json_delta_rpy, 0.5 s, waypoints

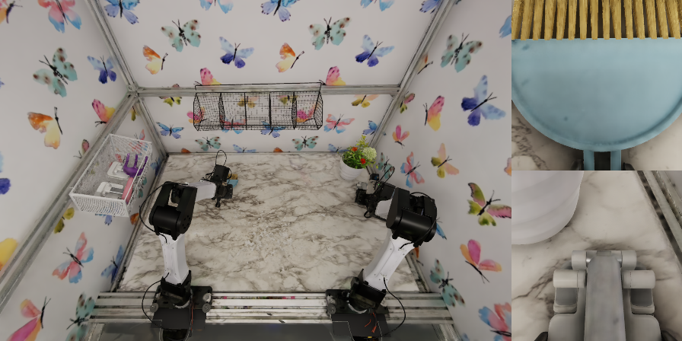R 449 -466 19, 79 -14 -60, -17 -99 1, 63. L 447 210 18, 52 -1 -85, -2 -100 -1, 23. Camera -148 28 881, 65 3 -76, 3 -100 -2

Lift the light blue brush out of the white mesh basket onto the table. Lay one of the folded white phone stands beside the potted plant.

{"right": {"position": {"x": 1.9, "y": 3.4, "z": 1.0}, "rotation": {"roll": 0.2, "pitch": 0.1, "yaw": 1.0}, "grip": 0.24}, "left": {"position": {"x": -1.1, "y": 0.3, "z": -1.8}, "rotation": {"roll": -0.3, "pitch": 0.5, "yaw": 0.1}, "grip": 0.00}}
